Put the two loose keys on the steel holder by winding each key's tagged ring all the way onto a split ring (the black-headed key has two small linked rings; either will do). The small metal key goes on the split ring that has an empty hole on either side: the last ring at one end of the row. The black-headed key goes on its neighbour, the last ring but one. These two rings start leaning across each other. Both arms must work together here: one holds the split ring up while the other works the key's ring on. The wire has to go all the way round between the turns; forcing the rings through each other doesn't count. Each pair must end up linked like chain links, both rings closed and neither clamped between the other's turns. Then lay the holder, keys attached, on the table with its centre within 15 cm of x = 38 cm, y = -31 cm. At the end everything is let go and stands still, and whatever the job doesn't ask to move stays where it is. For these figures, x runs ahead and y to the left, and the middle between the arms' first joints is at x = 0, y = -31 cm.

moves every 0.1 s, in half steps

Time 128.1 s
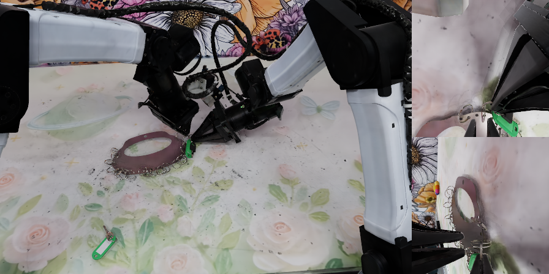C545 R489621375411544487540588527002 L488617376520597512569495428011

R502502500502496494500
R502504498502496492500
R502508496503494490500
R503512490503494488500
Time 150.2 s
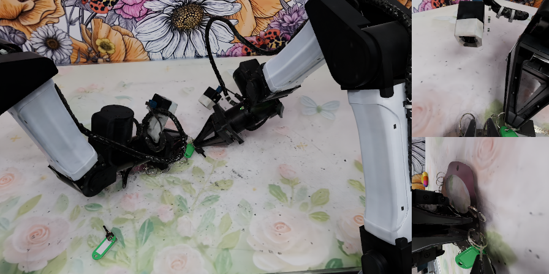C545 R491623373416552484545583533002 L487619376569535564569495428011

R499496518510502499500 L507500490487506511500
R499494516508502500500 L507500490475506523500
R499494512506502500500 L504498492466508534500
R499494510 L505498490462508538500
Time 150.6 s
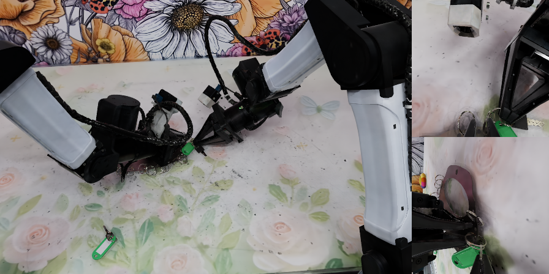C545 R490623374416553486546582535002 L488620376565549558569494428011

R500494508 L503496490462508540500
R500494506 L501492490462508540500
R500494504 L499488490464508540500
R500494504 L497486488464508540500
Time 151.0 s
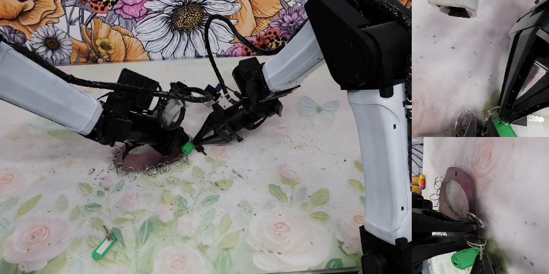C545 R490623375416553487546582535002 L488622376553572544569493428011

R500494502 L497482486464508540500
R500494502 L497482488464508538500
R500494500 L497488488464508538500
R500494498 L493498486462508540500
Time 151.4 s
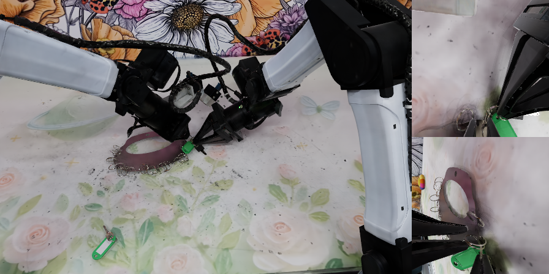C545 R490623375416553487546581535002 L488620376538588529569494428011

R498494498 L493498484460508540500
R498496498 L493492484462508540500
R500496498 L493488484472506529500
R500496498 L491488483483504517500
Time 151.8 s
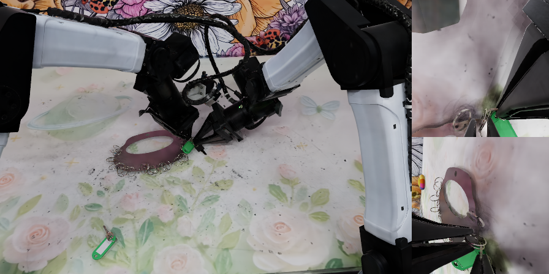C545 R490623375416553487546581535002 L488621376522597511568493427011

R500496498 L491488485492504508500
R498496498 L500482498
R500496498 L510480509504504496500
R500496498 L511480511504504494500
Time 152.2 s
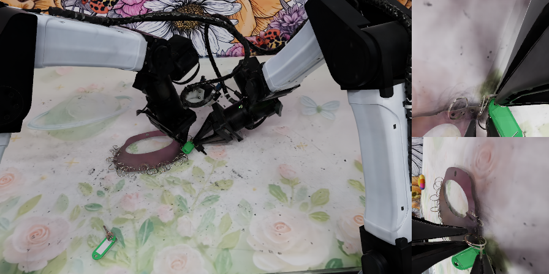C545 R490623375416553487546581535002 L486621373518598507568493427011

R500496498 L511482513506502494500
R498496498 L511484513506502494500
R498496498 L510488509504500496500
R498496498 L508490506
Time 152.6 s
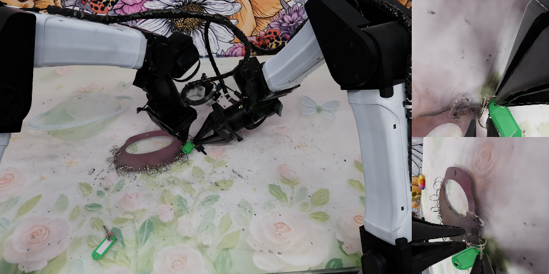C545 R490623375416553487546581535002 L487620374519598508568493427011

R500496500 L504492504
L502496502
hold
hold
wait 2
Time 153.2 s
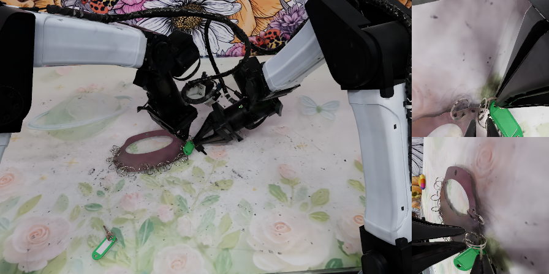C545 R490623375416553487546581535002 L487620375519598509568493427011

hold
hold
hold
hold
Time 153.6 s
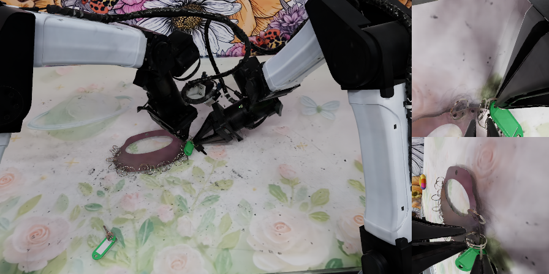C545 R490623375416553487546582535002 L487620375519598509568493427011

hold
hold
hold
hold
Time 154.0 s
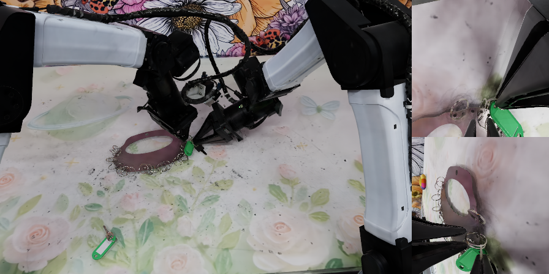C545 R490623375416553487546582535002 L487620375519598509568493427011

hold
hold
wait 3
R498500502
R498500504 L502498500
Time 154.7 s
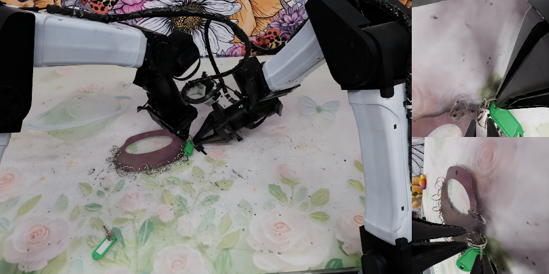C545 R490623375416553487546582535002 L487620375519598509567493427011

R498500506
R496500508 L502498502
R496500508
R496504508 L502498502
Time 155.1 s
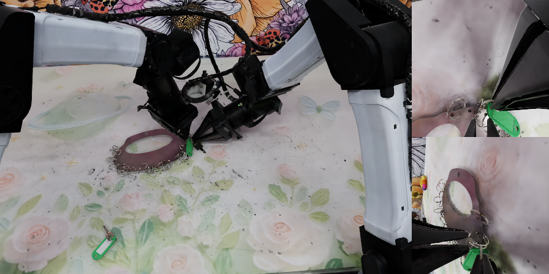C545 R490622376416553487545581536002 L488619375520598509567493426011

R498506504
R500508502
R500512500 L500504498
R500512498 L500504498
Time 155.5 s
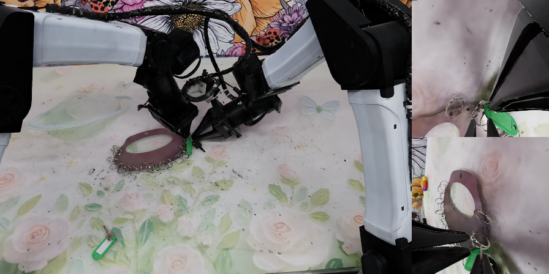C545 R490621376416552488545581537002 L488619375520597510567493427011

R500512500 L500504498
R500512498 L498506496
R502512498 L498506496
R502512498 L498506496
R502512498 L498506496
R502512498 L498506496
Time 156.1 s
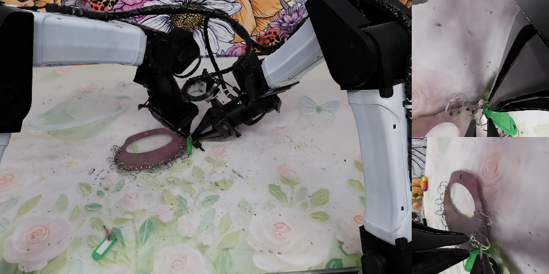C545 R489621377416552487545581537002 L488618375520597510568493427011

R502510498 L498506496
R502508498 L498506496
R502504498 L498506496
L498506496
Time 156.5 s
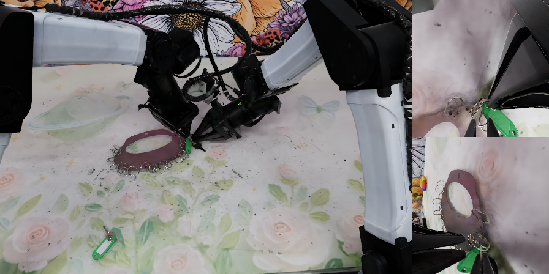C545 R489622376416553487545582536002 L488618375520597510568493427011

L498506498
L498506498
L498506498
L498506498
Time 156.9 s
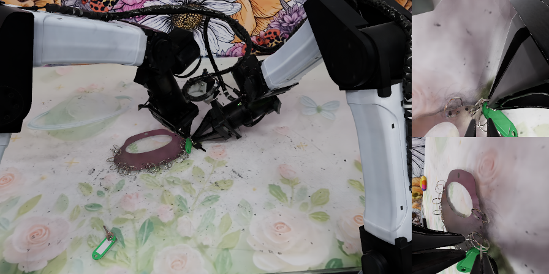C545 R490622376416553487545582536002 L488619375520597510568493427011

L498506498
L498506498
L498504498
L498504498
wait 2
R500502498500508500500 L498502502498512498500
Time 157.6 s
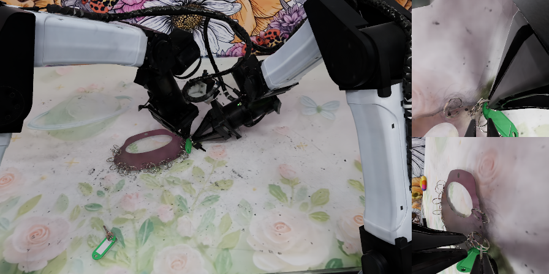C545 R490622376416553487546582535002 L488619375520598509567493426011

R500502498500516500500 L498500504496522494500
R500500498502522500500 L498500506496532492500
R500494504504526496500 L497494512497536490500
R500494508506530494500 L495488516499538490500
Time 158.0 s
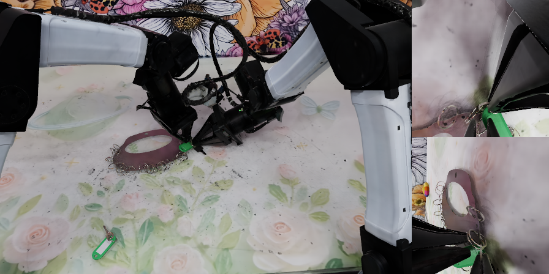C545 R490623374414551493547583529002 L488621374524597502557488419011

R499494510506532494500 L495488518499540490500
R501494512506532494500 L495490518499540490500
R501494512506534494500 L497490518499540488500
R501496514506534494500 L497490516499540488500
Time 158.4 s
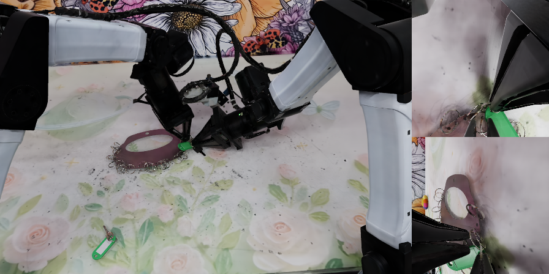C545 R490623374415552504551583523002 L488620375528596494541483410011

R501496512506534496500 L497490514499540488500
R501496512506534496500 L499490512499542488500
R501494512504534496500 L501490512499542488500
R501494510504526496500 L499490510501530490500
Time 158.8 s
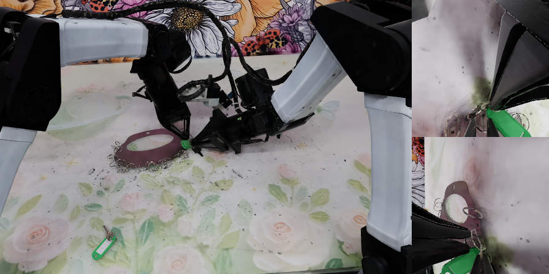C545 R490623374416552514554583517002 L488620375530595487525479406011

R503496510504518496500 L500490508500520492500
R503496510504512496500 L500492506502512492500
R504494508506510496500 L502490508502508494500
R504496506506508496500 L499490510502504494500
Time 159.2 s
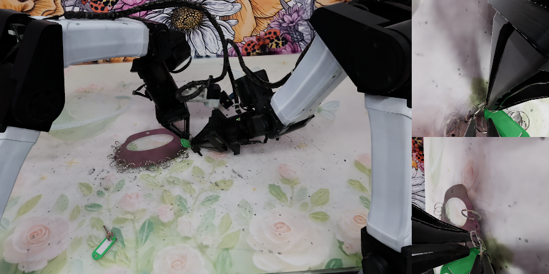C545 R489623375417552518555583514002 L488620375530594484517478404011

R506494506506508496500 L499490510502502494500
R506496506506506496500 L500492508
R506496506504504496500 L500492506
R504496504 L502494504
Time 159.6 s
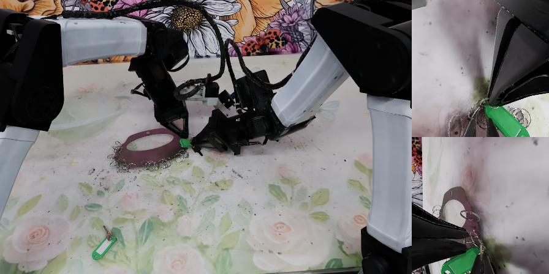C545 R490623375418553521557581514002 L488620376532593484516478404011

R502496502 L504494502
L502496502
R498496498 L502496502
R498496498
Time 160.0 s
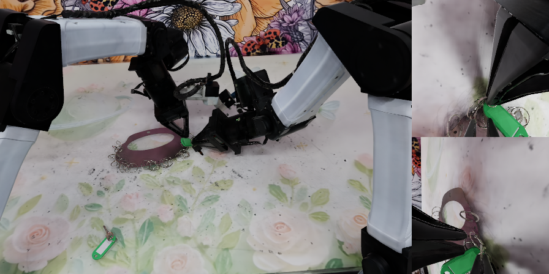C545 R490623376419554522558581513002 L488620376532593484516478404011

R498496498
hold
hold
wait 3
L500498504502500496500
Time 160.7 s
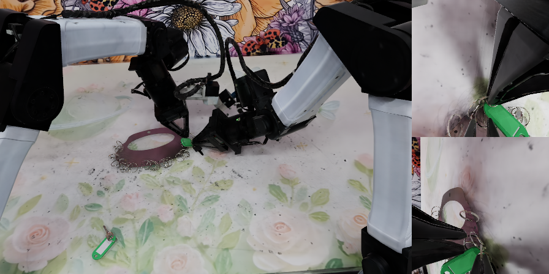C545 R490623376419554522558580514002 L488620376532593484516478404011

L500500506503498490500
L500500508503498486500
L496500506501496484500
L500492506503498484500
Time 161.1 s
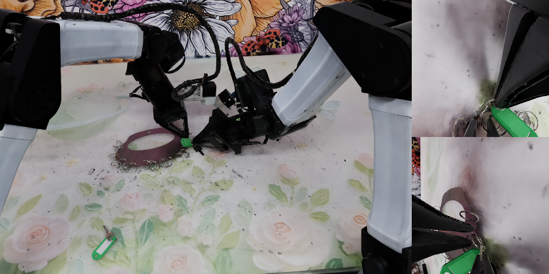C545 R490623376419554522558580514002 L488622377538591485517477404011

L504488504505498484500
L504488506507498484500
L504490506507498484500
L504490504505500488500
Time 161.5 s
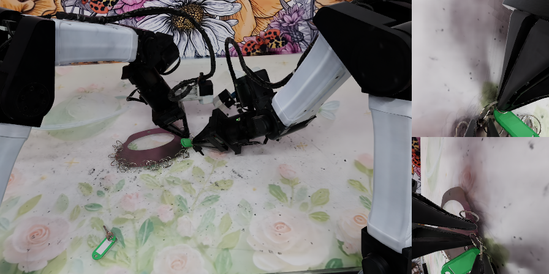C545 R490623376419554522558581514002 L488622378544589486516477404011

L502488504504500492500
L498488502
L498488498
L496488496
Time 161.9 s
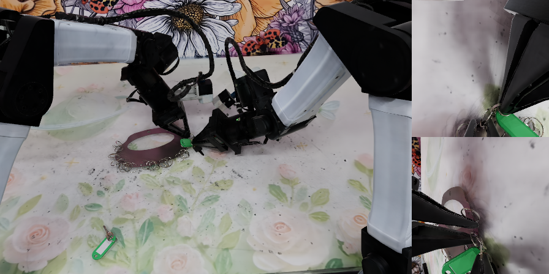C545 R490623375419554522557581514002 L488622378546588487516477404011

L498488498
L498488500
L500492500
hold
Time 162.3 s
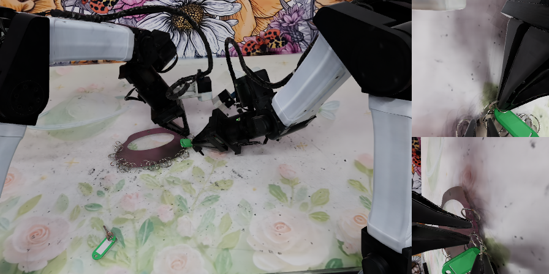C545 R490623375419554522557581514002 L488620378546588488516478404011

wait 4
L500502498
L502504498
L502506496
L504504498
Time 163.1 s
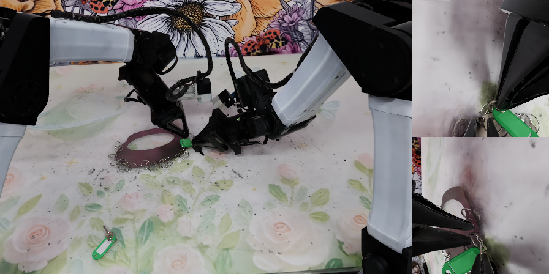C545 R490623375419554522557581514002 L488621378546588487516478404011

L504504498
L506504498
L506502498
L506502496
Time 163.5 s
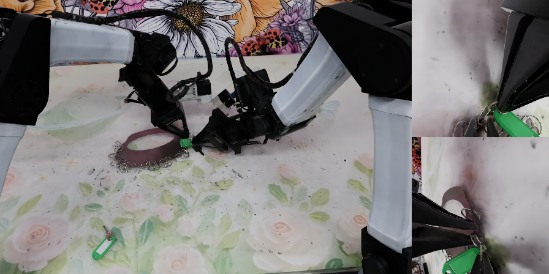C545 R490623376419554522557581514002 L488622378546588488516478404011

L506500498
L506500496
L504500496
L504500496
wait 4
L502498498
L502498498
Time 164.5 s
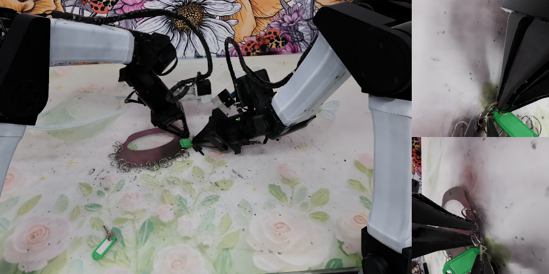C545 R490623376419554522557581514002 L488622378546588488516478404011

L502498498
L500498498500500502500
hold
L500498500
hold
L498496500500500504500
hold
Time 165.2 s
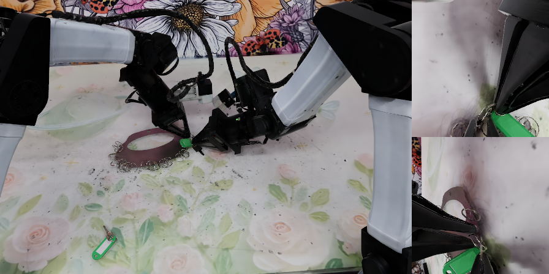C545 R490623376419554522557581514002 L489621377546588488516478404011

hold
hold
hold
hold
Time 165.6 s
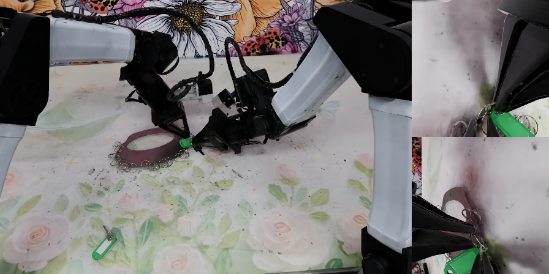C545 R490623376419554522557581514002 L488621377545588488516478404011

hold
hold
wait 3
L500502504
L502504506500500496500
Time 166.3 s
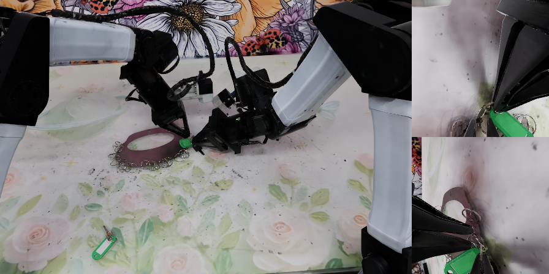C545 R490623376419554522557581514002 L488620377545588488516478404011

L502504508500498494500
L500506508500498492500
L504508504500500492500
L504510502500500492500
L500512498498498494500
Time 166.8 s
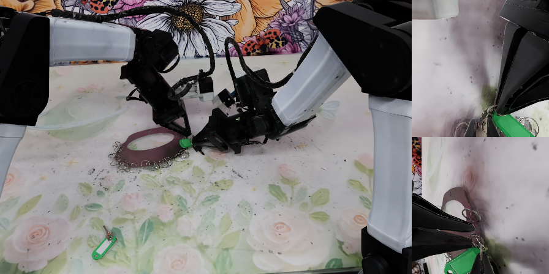C545 R490623376419554522557581514002 L489620378546588489516480403011

L500512496496498494500
L500510496496498492500
L502508498498500492500
L500508496498500492500
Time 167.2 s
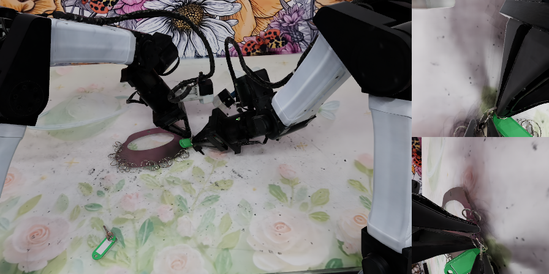C545 R490623376419554522557581514002 L489622378547588489516479404011

L500506498498500494500
L500504498498500494500
L500502500498498494500
L500502498498500494500
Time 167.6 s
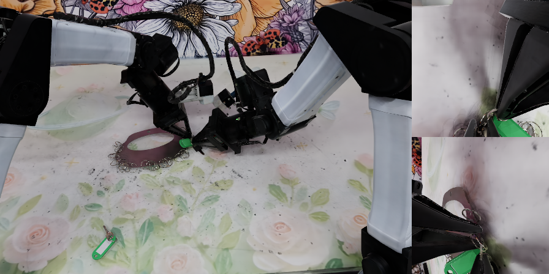C545 R490623376419554522557581514002 L489622378548587489516479404011

hold
hold
hold
hold
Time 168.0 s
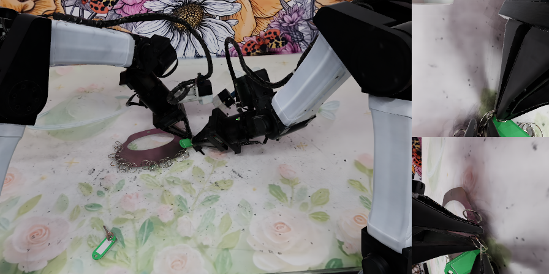C545 R490623376419554522557581514002 L490622378549586488515478404011

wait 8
L498498498
hold
L498498496
hold
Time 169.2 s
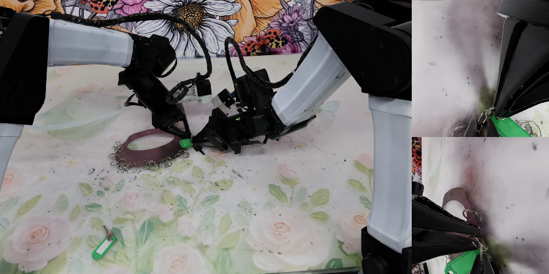C545 R490623376419554522557581514002 L489622377550586488516478404011

L500498498500500502500
L500498496
L500498496
L500498494500500504500
L500496494
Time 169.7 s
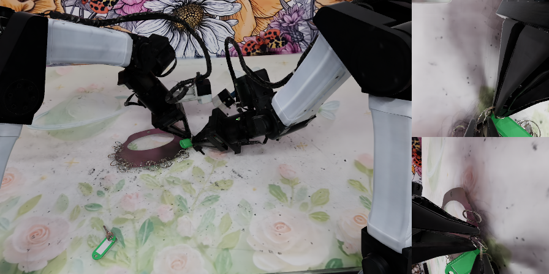C545 R490623376419554522557581514002 L489621377550586489516478404011

L500498494
L498502492
L498504492
L500504492
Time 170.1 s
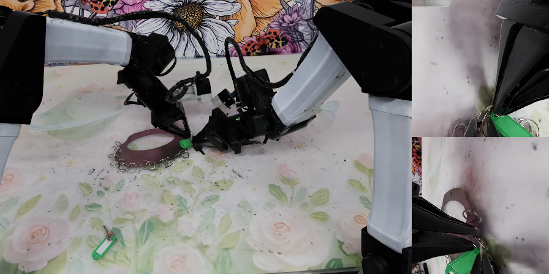C545 R490623376419554522557581514002 L489621377549586489516479404011

L500504494
L500502496
hold
hold
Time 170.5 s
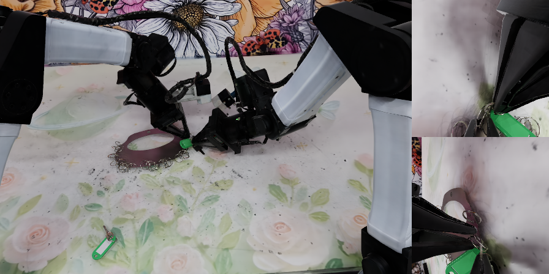C545 R490623376419554522557581514002 L488621377548587489516479404011

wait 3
L504500498
L506500498
L506500500500502500495
L504498500500502500495
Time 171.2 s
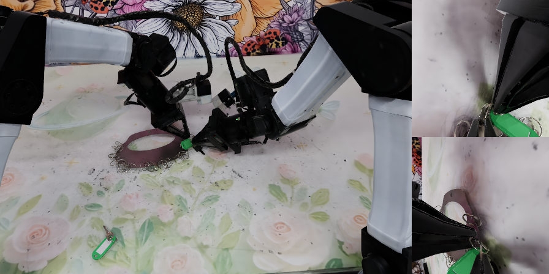C545 R490623376419554522557581514002 L488621377548587489517479404007

L504500500500502500495
L506500500
L506502500
R500504500 L506506498
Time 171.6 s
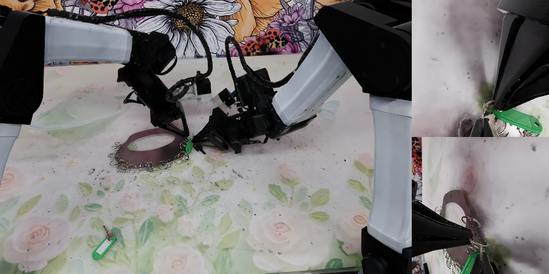C545 R490622376419554522557581514002 L488621377547588489517479404002

L506506498
L506506498
L506506498498500498507
L506506498
L506504498
L506504498
L504506496
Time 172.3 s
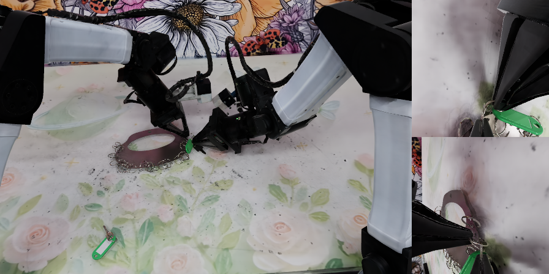C545 R490623376419554522557581514002 L488621377547588489517479404002

L504504496
L504504498
L504504498
L504504498
L504504498
L504504496
L502504496
L502504496
L502504496
L502504496
R498498500 L502500496
R498496500 L502496496
R498494500 L502494496
R500492500 L502490496
R500488500 L502488498
R500486500 L502484498
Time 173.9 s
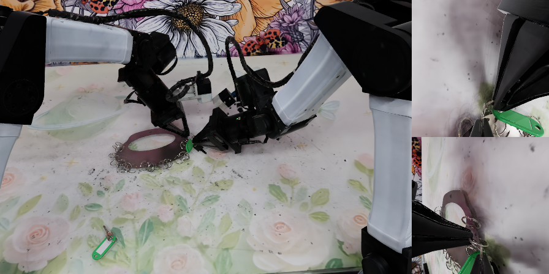C545 R490623376419554522557581514002 L488621377547588489517479404002

R500484500 L502482498
R500482500 L502478498
R500482500 L502478498
R500482500 L504478498
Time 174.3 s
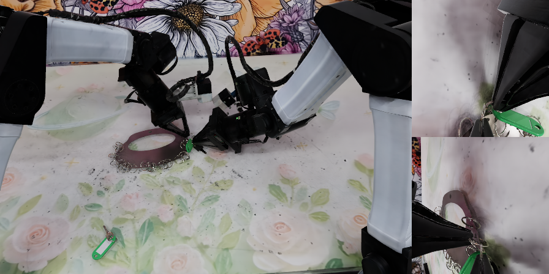C545 R490623376419554522558581513002 L488621377547588489518478404002

R500482500 L502478498
R500482500 L502478498
R500482500 L504478498
R500482500 L504478498
